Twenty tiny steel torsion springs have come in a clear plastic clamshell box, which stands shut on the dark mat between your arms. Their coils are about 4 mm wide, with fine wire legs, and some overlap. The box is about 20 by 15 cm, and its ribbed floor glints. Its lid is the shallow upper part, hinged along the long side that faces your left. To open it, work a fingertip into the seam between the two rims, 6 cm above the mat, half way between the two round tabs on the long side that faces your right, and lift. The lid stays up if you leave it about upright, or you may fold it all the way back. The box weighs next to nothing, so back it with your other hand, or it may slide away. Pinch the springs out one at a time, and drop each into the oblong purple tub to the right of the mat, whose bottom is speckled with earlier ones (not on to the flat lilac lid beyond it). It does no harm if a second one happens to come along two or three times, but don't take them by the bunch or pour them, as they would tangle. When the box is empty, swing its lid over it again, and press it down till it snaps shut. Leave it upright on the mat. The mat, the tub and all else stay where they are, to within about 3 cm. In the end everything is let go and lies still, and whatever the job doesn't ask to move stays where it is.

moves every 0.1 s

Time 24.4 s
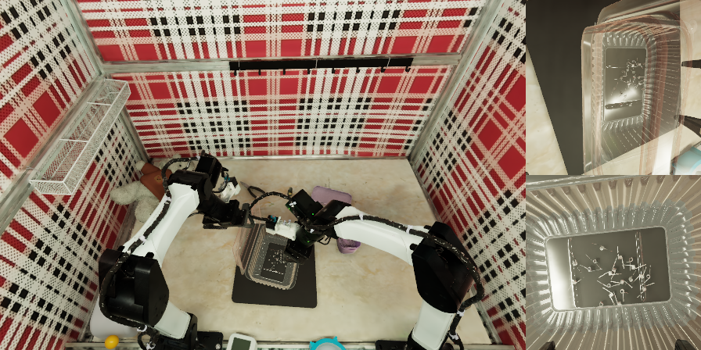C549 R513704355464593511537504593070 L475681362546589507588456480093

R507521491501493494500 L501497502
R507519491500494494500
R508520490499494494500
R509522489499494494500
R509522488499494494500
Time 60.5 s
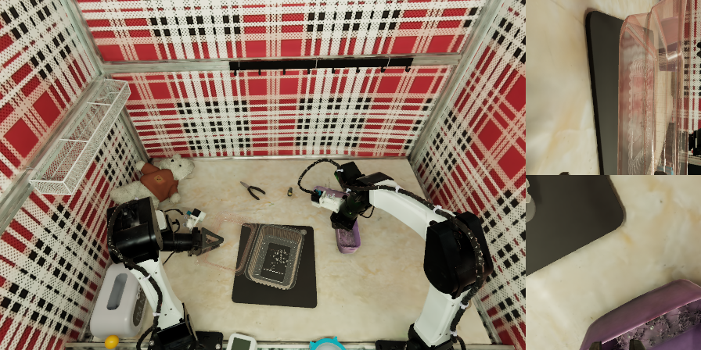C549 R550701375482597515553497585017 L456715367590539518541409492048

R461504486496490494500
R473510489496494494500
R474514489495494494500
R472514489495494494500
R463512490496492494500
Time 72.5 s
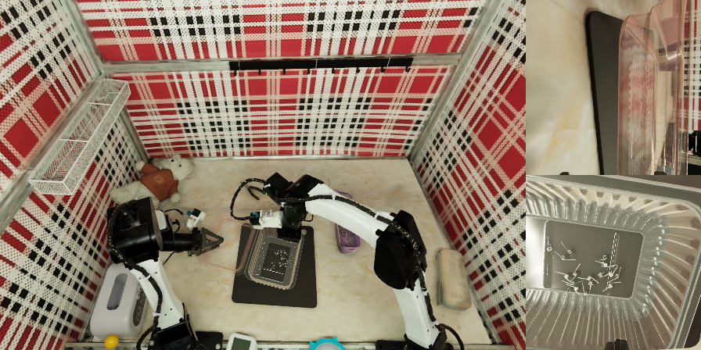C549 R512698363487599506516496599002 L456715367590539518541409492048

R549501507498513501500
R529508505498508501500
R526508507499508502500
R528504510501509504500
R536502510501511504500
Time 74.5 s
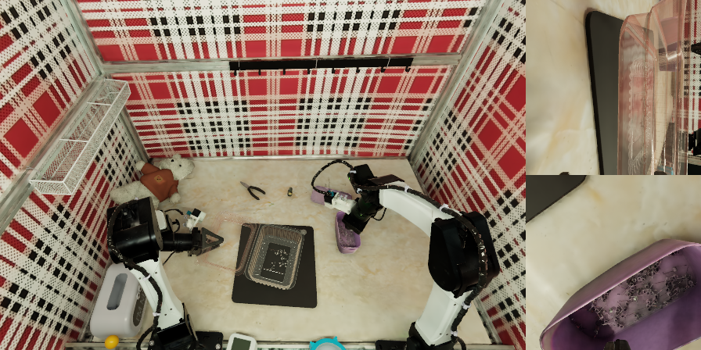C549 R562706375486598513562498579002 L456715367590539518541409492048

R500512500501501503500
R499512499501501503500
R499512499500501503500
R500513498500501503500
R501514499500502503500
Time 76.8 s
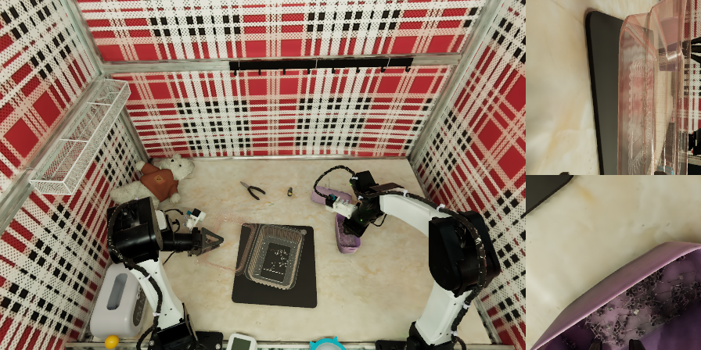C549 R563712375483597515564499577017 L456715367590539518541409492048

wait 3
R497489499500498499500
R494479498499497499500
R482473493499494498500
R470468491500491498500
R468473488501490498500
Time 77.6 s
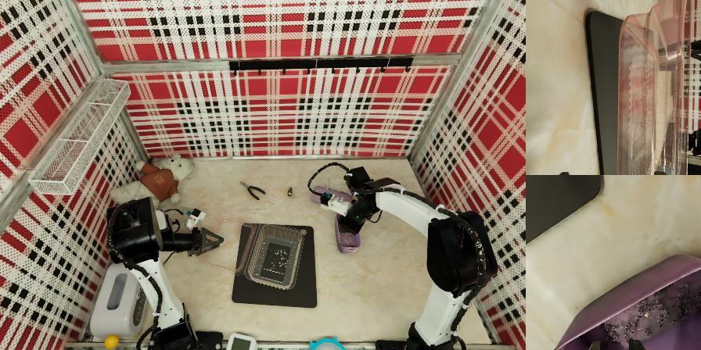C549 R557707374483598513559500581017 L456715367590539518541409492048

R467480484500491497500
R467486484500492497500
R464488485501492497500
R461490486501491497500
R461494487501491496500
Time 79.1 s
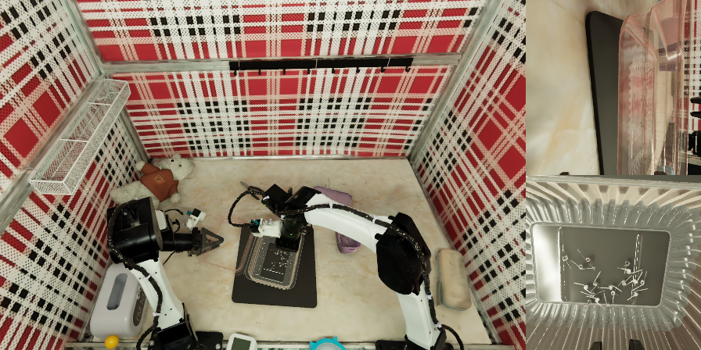C549 R507704357487599504522499597017 L456715367590539518541409492048

R478495489500494497500
R485500490500496497500
R489503491501497497500
R486505492501497498500
R485505491501497498500
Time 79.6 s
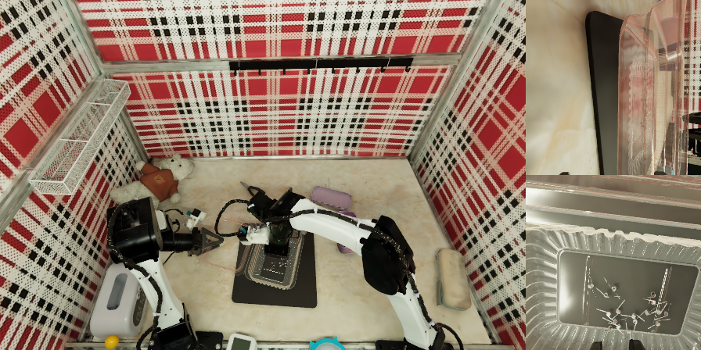C549 R501707354489599502517500599017 L456715367590539518541409492048

R488500495502498499500
R492499498
R495500499
R494502499
R494504497
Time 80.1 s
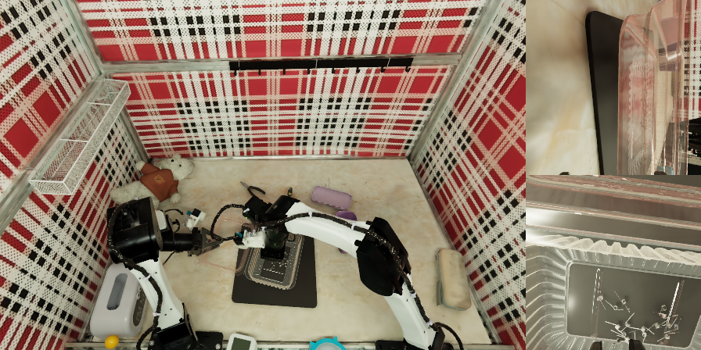C549 R498709352489599502516500599017 L456715367590539518541409492048

R495507496
R496510495
R498508497
R498505498
R498502500
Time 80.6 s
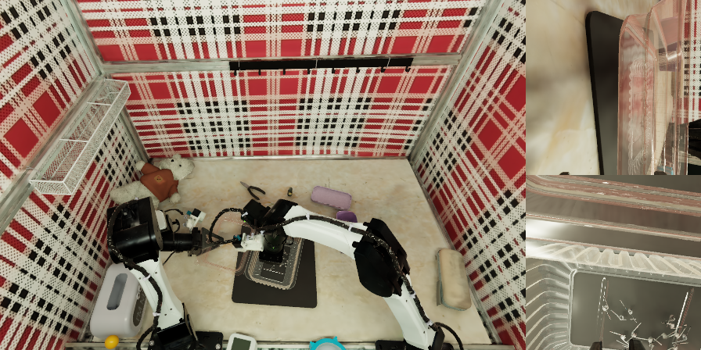C549 R497711351489599502516500599017 L456715367590539518541409492048

R499502500
hold
hold
R499502499
hold
hold
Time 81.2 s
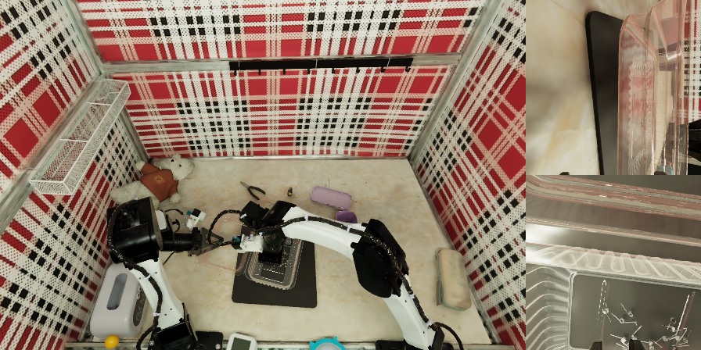C549 R497711350490600503515499599017 L456715367590539518541409492048

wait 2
R500498500
R500498500
hold
R499507497500496500500
R498516495500494500500
R498516495500494500500
R498519495500493500500
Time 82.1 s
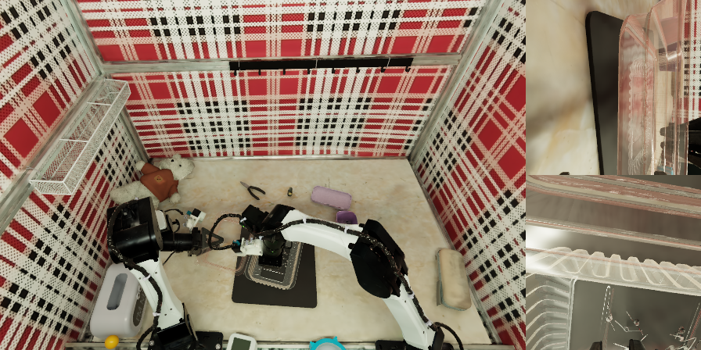C549 R497715349491600503513499599017 L456715367590539518541409492048

R496518496500493501500
R497518496500493501500
R497516496500493501500
R497512496500494501500
R497511497500495501500
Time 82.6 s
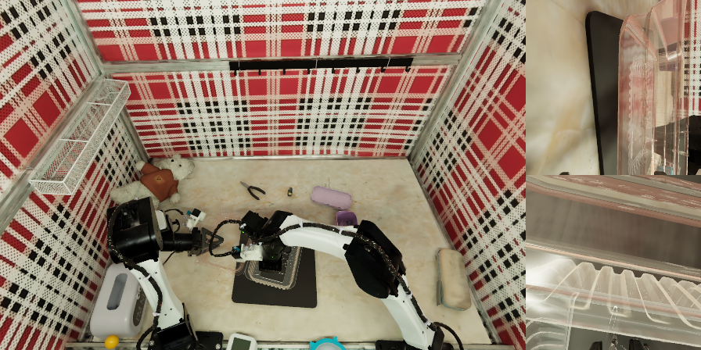C549 R496720349491600503509498600017 L456715367590539518541409492048

R498511498499496501500
R499512498499496500500
R500513497499496500500
R500511497499497500500
R500508497499497500500
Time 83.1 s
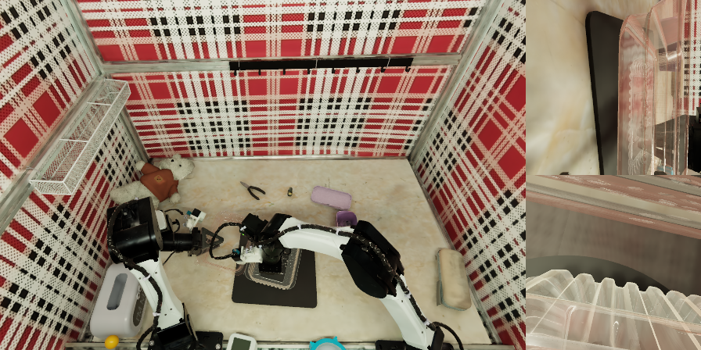C549 R496723349491600503507498600017 L456715367590539518541409492048

R499505498499497501500
R499504497499497500500
R500503497499497500500
R500503497499497500500
R500503497
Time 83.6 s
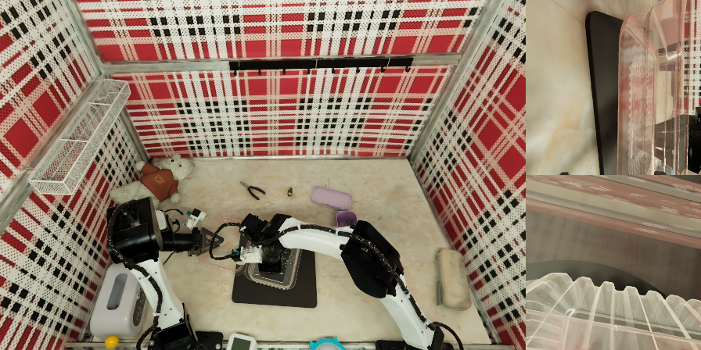C549 R496723349490599503506498600017 L456715367590539518541409492048

R500503497
R501503497
R501503497
R501503497
R501503497
R501503497
R501503497
R501503497499500500495
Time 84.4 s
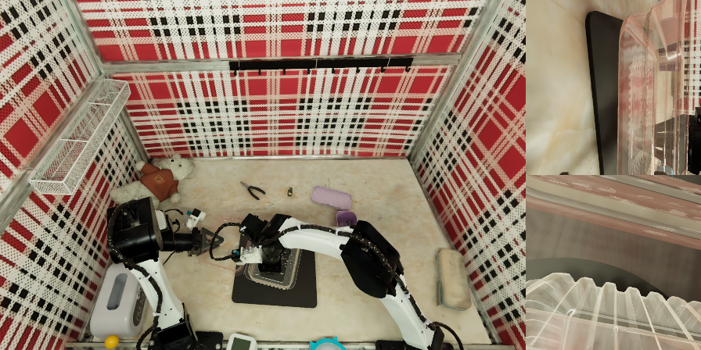C549 R496723349490599503505498600016 L456715367590539518541409492048

R501503497499500500495
R501503498499500500495
R502503498499500499495
R502503498499500499495
R503503499499501499495
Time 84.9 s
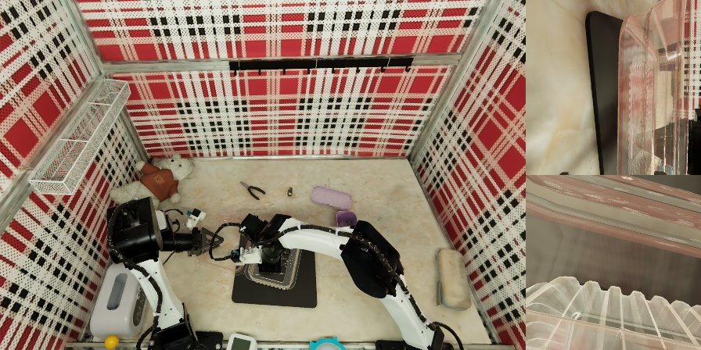C549 R495723348489599502504499600004 L456715367590539518541409492048

R503503500500501499495
R503503500
R503503500
R503503500
R503497500500501498509
R503490500
R503482500
R502473501
R504465503
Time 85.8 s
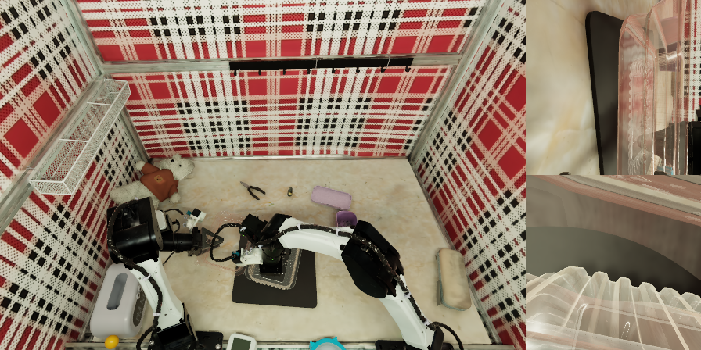C549 R496722347491600500504500600002 L456715367590539518541409492048

R503458507
R507459510502501502500
R511459513503501503500
R508461513503501504500
R504462513504501505500
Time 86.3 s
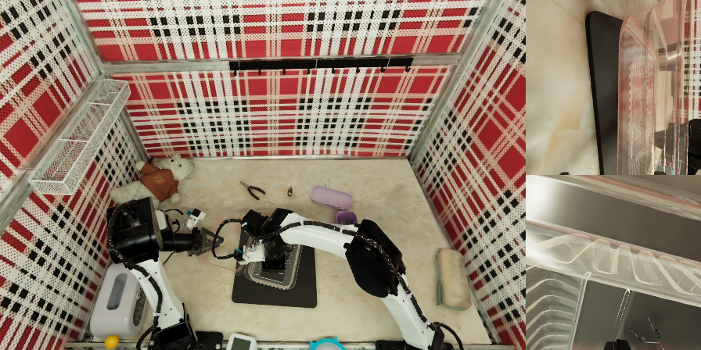C549 R500718348494600498504502600002 L456715367590539518541409492048

R500466510504501505500
R498469508504501505500
R497469508504501505500
R497469508504501506500
R496472509504501506500
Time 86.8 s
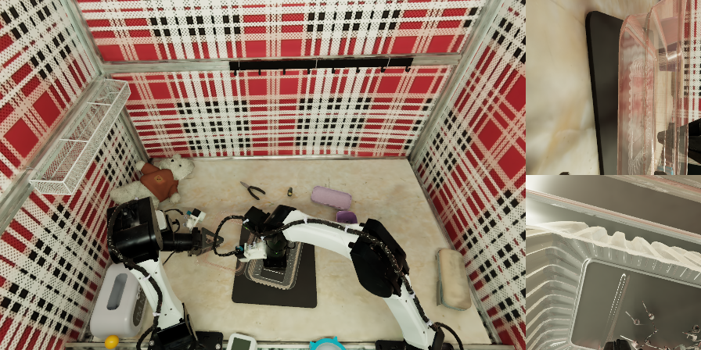C549 R500714348492600499504501600002 L456715367590539518541409492048

R496479508504501505500
R498491505
hold
R501506499
R501506499
R501506500
R501505499
R501505499
R501505499
R501505499
R502505499
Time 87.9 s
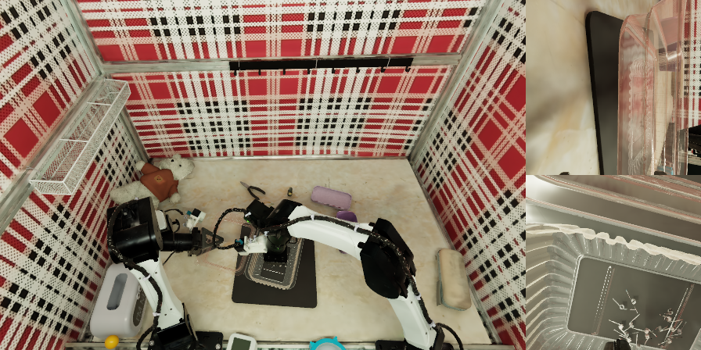C549 R499709350489599502504498600002 L456715367590539518541409492048

R501504499
R501504500
R500502500
R500502500
R500502500
R500502500
R500502500
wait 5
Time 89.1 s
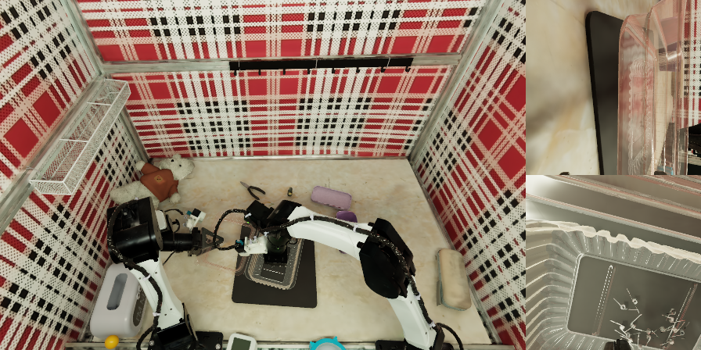C549 R500710350489599502504498600002 L456715367590539518541409492048

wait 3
R504488502500502500500
R509477504500504500500
R523465510500509502500
R536454517501514503500
R544457521503515505500
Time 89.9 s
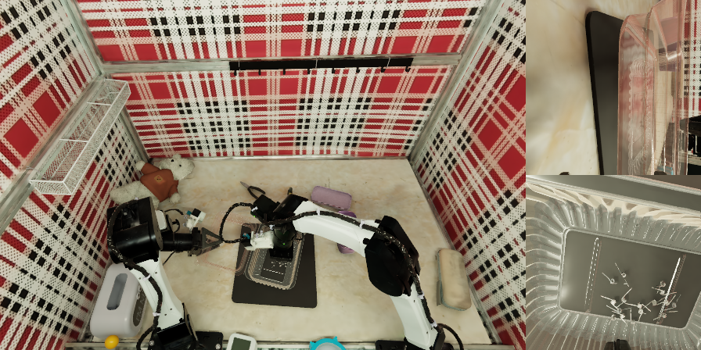C549 R507706353491600502512500599002 L456715367590539518541409492048

R547465518503515506500
R544478515503513505500
R527486510502509505500
R524488513503508505500
R526487515504509506500
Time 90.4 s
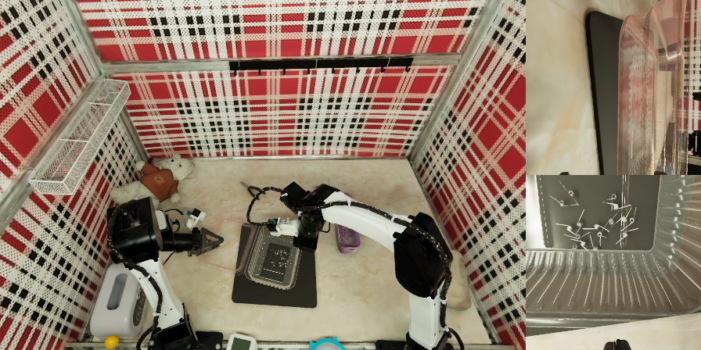C549 R524704357491600503528500596002 L456715367590539518541409492048

R533485517504510507500
R525482515504508507500
R524482515505508508500
R525485515505507507500
R532487515504508507500
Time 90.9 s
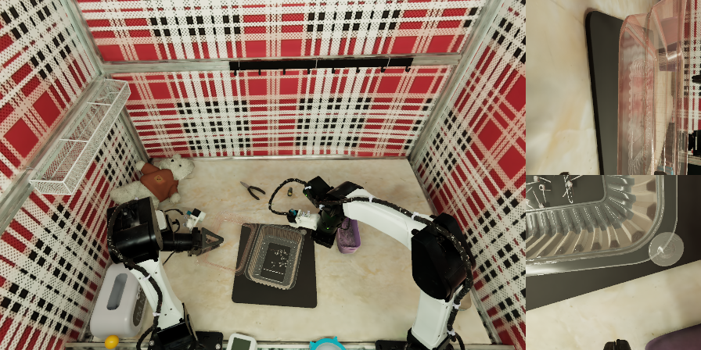C549 R538704362490599505542499591002 L456715367590539518541409492048

R525485514504506506500
R525485514505506506500
R526486514505506507500
R532487515505507507500
R525486514505505506500
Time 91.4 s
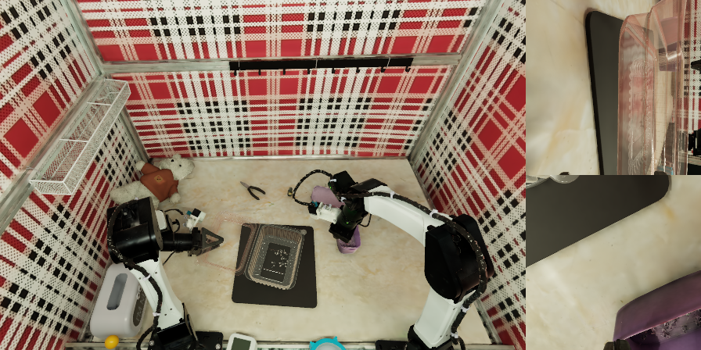C549 R553705367488599507554500584002 L456715367590539518541409492048

R520492513505505506500
R515497510505504506500
R516501509505504506500
R516499511506505505500
R509494512507503505500
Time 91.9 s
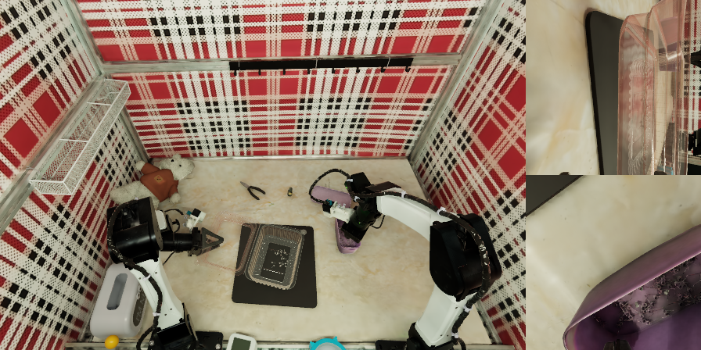C549 R562710369488599509561501579002 L456715367590539518541409492048

R502493510507501505500
R498494508506500505500
R498496505505500504500
R498496505505500504500
R498497505504501504500
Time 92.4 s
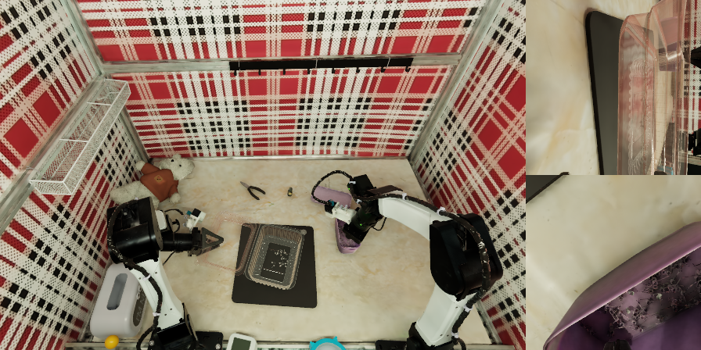C549 R563713370487598511563500578002 L456715367590539518541409492048

R498497505504501504500
R498498505504502504500
R498497504503501503515
R498495504503501503515
R497492505503501503509
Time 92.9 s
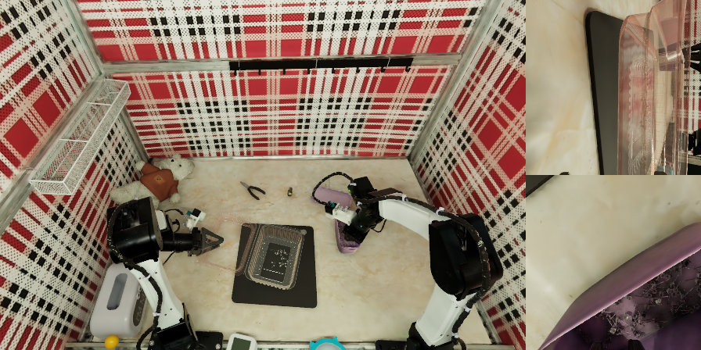C549 R563714370486598513563499578016 L456715367590539518541409492048

R498493504502501503500
R498493503502501503500
R498493503502501503500
R498493502502501503500
R498493502
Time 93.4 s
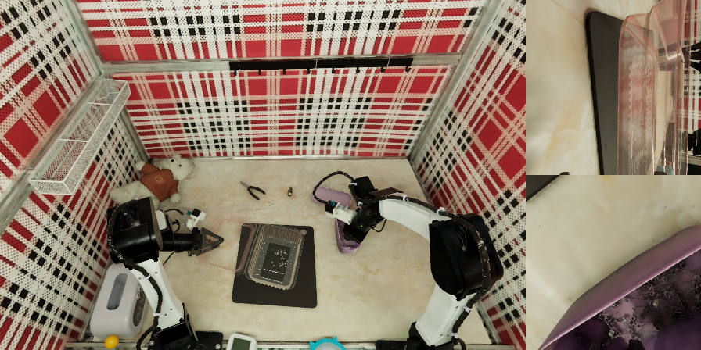C549 R563714371485598513563499577017 L456715367590539518541409492048

R498494501
R499494501
R499495501
R500498500
hold
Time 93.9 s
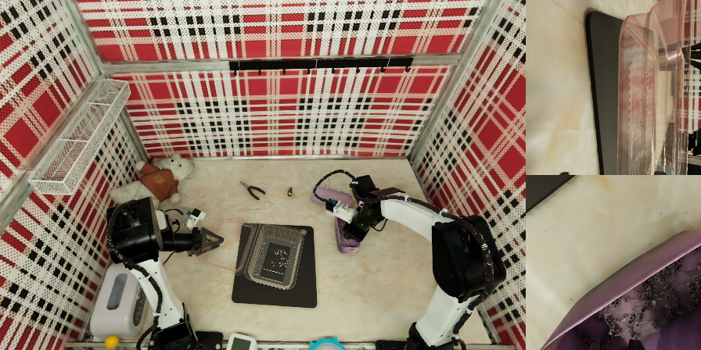C549 R562712371483597515564499577017 L456715367590539518541409492048

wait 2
R497490499500497499500
R494479498500495499500
R482472495500489498500
R470468494500484498500
R468475492500483497500
R466487487499482496500
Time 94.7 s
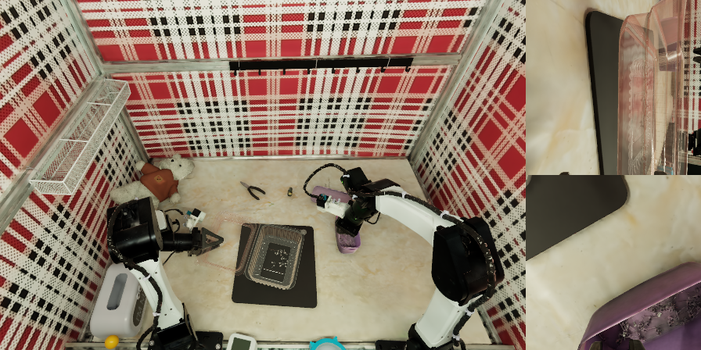C549 R554703371481597515554498584017 L456715367590539518541409492048

R466497485498482495500
R467501486497483495500
R463504489498482494500
R462507491498482494500
R465508491498482493500
